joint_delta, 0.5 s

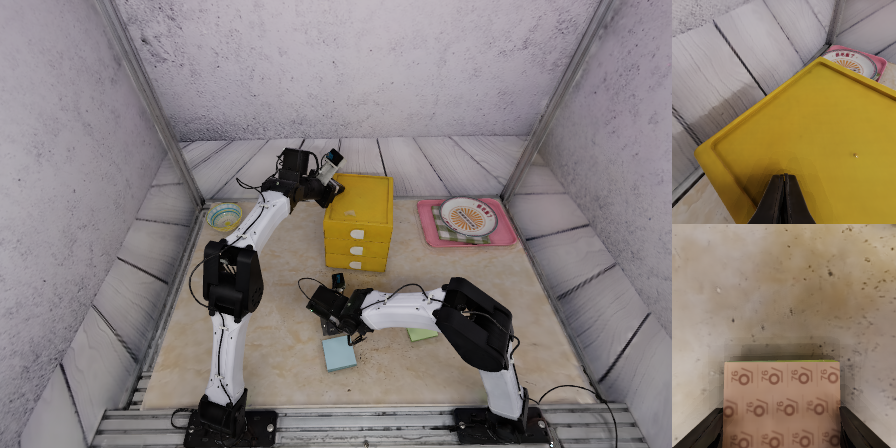R joints 62 117 76 -31 22 47, 264 45 22, 47 6 -88, 18 -98 3, 74. L joints -17 127 119 -27 32 22, 560 47 236, 52 -71 -48, -81 -59 -2, 0. Camera -143 59 872, 66 0 -75, -1 -100 -1

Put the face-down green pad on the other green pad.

R447240317448482440482 L500507498488500499500
